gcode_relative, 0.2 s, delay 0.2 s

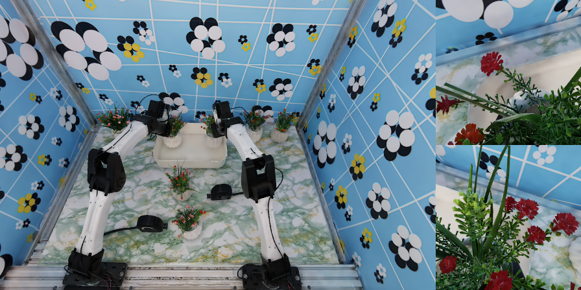R 600 -113 113, 61 16 -77, 33 -94 7, 13. L 612 155 85, 58 -8 -81, -24 -97 -7, 15. Camera -101 -96 873, 62 -1 -78, 2 -100 3

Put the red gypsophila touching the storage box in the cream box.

T1 G91 G1 X0.2 Y-0.2 Z-9.7 A-0.3 B0.6 C-0.1 S0.0
T2 G91 G1 X0.0 Y0.0 Z0.0 A0.2 B-0.4 C0.0 S0.0
